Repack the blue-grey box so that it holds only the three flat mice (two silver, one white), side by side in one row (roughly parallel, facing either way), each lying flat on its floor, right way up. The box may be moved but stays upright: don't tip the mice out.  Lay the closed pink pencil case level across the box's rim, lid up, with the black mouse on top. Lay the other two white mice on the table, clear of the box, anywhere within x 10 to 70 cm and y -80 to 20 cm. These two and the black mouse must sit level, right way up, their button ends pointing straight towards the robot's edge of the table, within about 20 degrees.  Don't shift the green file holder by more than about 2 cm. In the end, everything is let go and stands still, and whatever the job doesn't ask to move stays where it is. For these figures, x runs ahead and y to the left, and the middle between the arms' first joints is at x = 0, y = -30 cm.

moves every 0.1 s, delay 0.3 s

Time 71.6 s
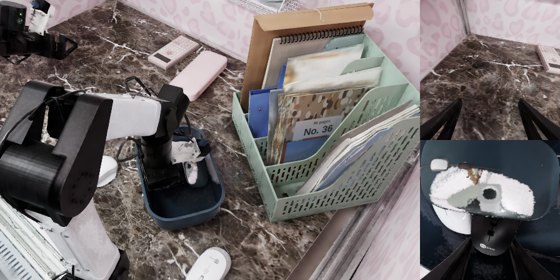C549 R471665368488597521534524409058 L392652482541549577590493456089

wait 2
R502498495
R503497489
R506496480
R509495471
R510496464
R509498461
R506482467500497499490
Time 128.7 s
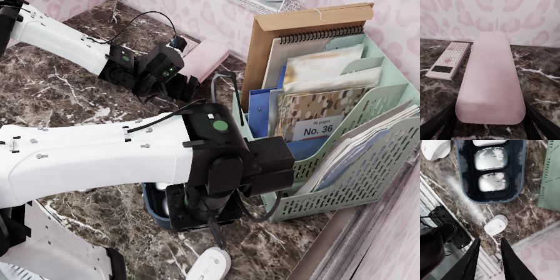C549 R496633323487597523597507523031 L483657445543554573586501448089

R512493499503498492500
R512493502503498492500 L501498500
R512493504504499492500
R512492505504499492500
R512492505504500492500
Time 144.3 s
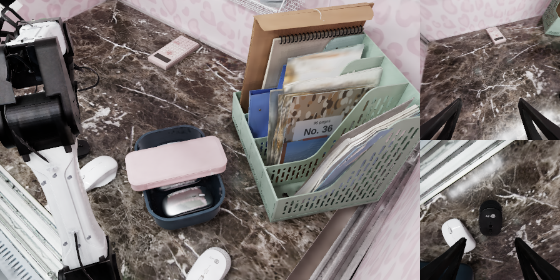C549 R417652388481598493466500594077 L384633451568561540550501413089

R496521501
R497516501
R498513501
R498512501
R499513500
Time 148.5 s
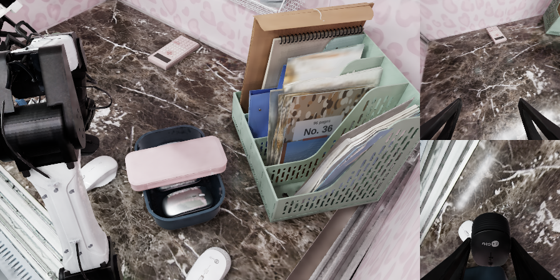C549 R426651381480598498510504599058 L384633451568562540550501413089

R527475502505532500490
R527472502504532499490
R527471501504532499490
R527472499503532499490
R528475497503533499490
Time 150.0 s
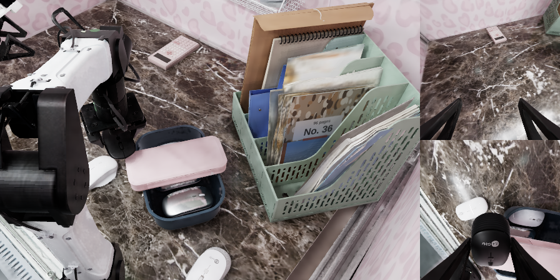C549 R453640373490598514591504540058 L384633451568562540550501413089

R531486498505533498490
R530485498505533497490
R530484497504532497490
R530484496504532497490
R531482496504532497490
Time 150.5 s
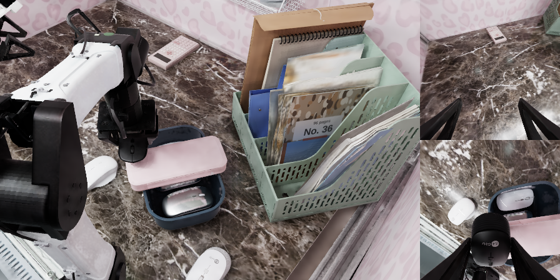C549 R462638371496599517600503505058 L384633451568562540550501413089

R532479497505532497490
R532477498506532496490
R532475499506533495490
R532475499506533495490
R531477499506533495490
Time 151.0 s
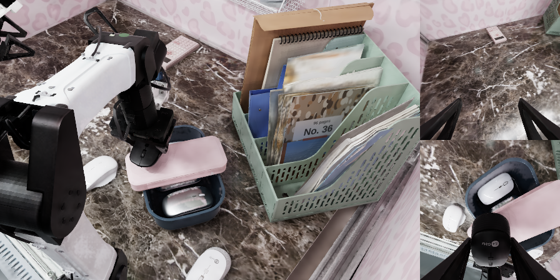C549 R471638367502599514595503470058 L384633451568562540550501413089

R530481499505532495490
R524493500505524495490
R520502502505517495490
R517508503504511495490
R515509504504508495490
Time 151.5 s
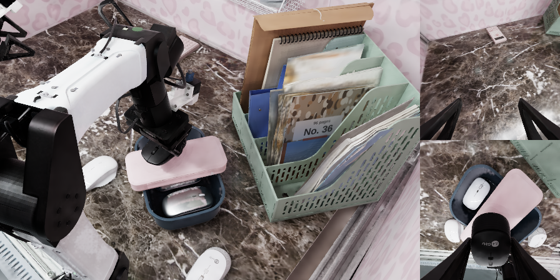C549 R479634365508599513579502438058 L384633451568562540550501413089

R515504507505506495490
R514502508506505495490
R514502508505505495490
R512502507505504495490
R512502507505504495490
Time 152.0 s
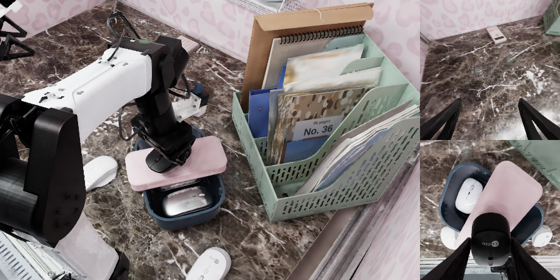C549 R481639364509599511573501432058 L384633451568562540550501413089

R512502507504504495490
R512499507505504495490
R511498506504504495490
R510498505503504496490
R510498504503504496490
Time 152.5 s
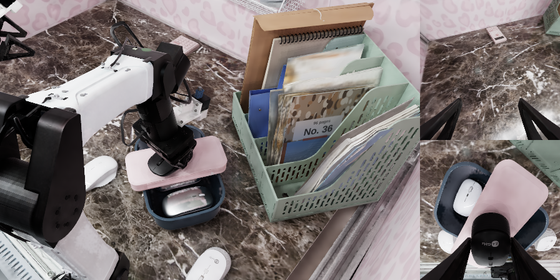C549 R481642364510599512573501432058 L384633451568562540550501413089

R509498504503504497490
R509498503502504497490
R508498502502503497490
R508498502502503497490
R507498501501502497490
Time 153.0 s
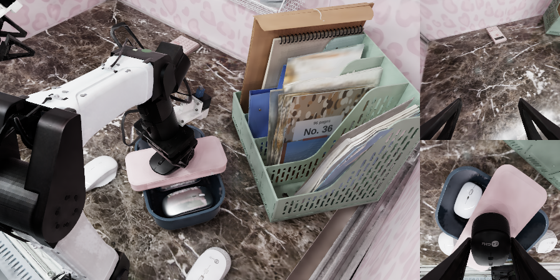C549 R482642365511598514572502431058 L384633451568562540550501413089

R505498501
R503498501
R501498501
R500498501
R500498502
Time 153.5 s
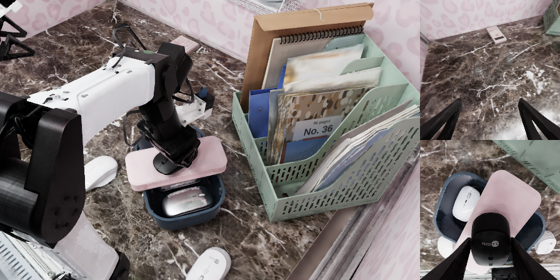C549 R484643365513598514571501429058 L384633451568562540550501413089

R500498502
R500498502
R500498502
R500498502
R500498502
R500498502
R500498502
R500498501
R500498501
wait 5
R499497500500500500531
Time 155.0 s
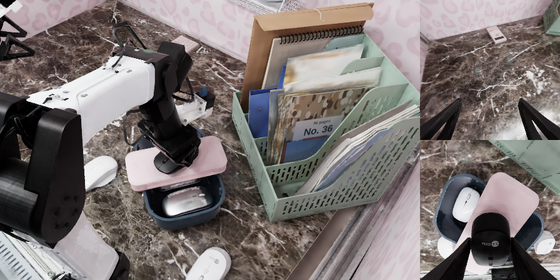C549 R484642366514598515571500429058 L384633451568562540550501413089

R499495500500500500531
R499479498500500500521
R499465495
R497453481503500497500
R494450466506500493500
R490453449508500489500
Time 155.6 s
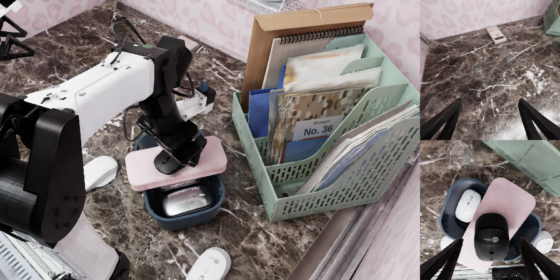C549 R485638367515598516571501429088 L384633451568562540550501413089

R491455444509501487500
R494477459503500491500
R497498475497500496500
R499513490493500499500
R500515496493499500500
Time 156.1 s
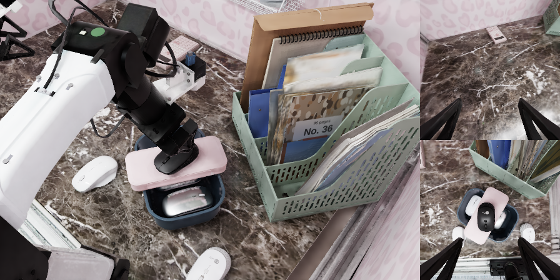C549 R483614356527590534570506429088 L384633451568562540550501413089

R499513497494499500500
R500508496496500500500
R499507497497500500500
R500506498
R500504499
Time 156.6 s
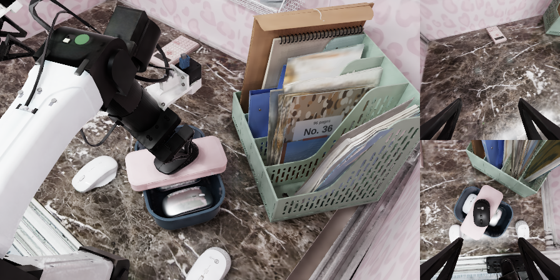C549 R483614352529590532570503429088 L384633451568562540550501413089

hold
hold
hold
hold
hold
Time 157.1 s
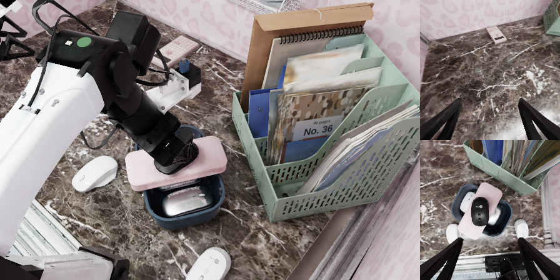C549 R483616351529591530570501429088 L384633451568562540550501413089

hold
hold
hold
hold
hold
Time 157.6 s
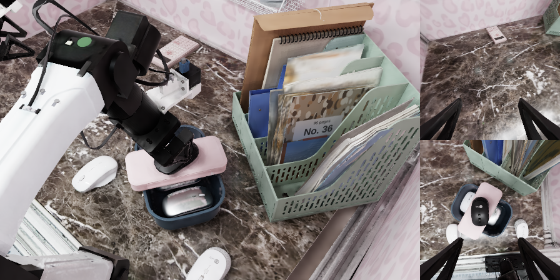C549 R483616351529591530570501429088 L384633451568562540550501413089

hold
hold
hold
hold
hold
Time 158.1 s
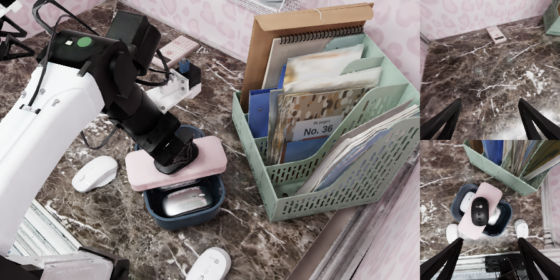C549 R483616351529591530570501429088 L384633451568562540550501413089

done
